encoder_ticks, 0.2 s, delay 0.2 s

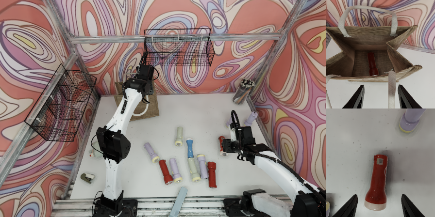R joints 8 66 35 -27 3 8, 283 -278 91, 54 2 -84, -1 -100 -3, 66. L joints -19 124 134 -60 -23 -23, 536 190 270, 68 18 -71, 23 -97 -2, 52. Camera -94 65 882, 63 1 -78, -1 -100 -2
2134,2797,2449,1745,2085,2136,66,1832,3453,3569,1362,1786,1781,52

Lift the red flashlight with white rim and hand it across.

2174,2791,2447,1707,2146,2211,67,1832,3453,3569,1362,1786,1781,52
